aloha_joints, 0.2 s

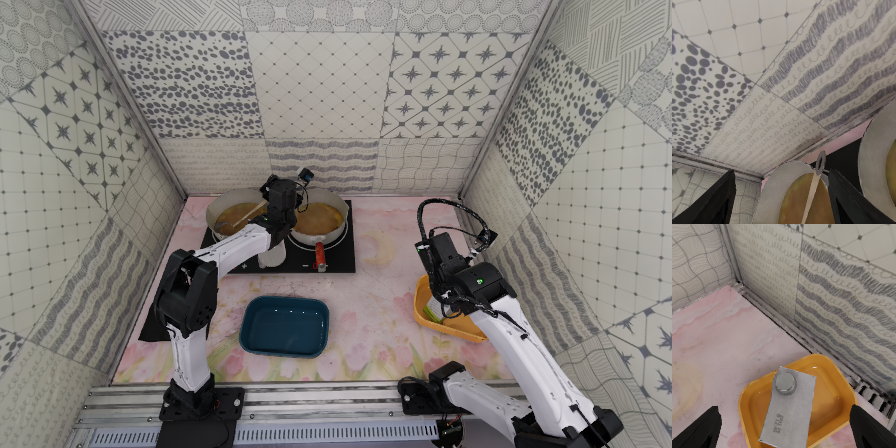R joints 24 57 68 -74 51 55, 226 -348 289, 57 -59 -57, -71 -70 1, 93. L joints -28 113 87 12 -39 43, 549 129 258, 96 20 -20, -3 -64 -77, 69. Camera -127 -21 890, 63 -2 -78, -2 -100 1
[-0.497, 1.977, 1.521, 0.206, -0.688, 0.756, 0.74, 0.422, 0.989, 1.191, -1.286, 0.892, 0.968, 1.00]

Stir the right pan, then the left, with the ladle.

[-0.501, 1.950, 1.494, 0.184, -0.712, 0.758, 0.74, 0.422, 0.989, 1.191, -1.286, 0.892, 0.968, 1.00]
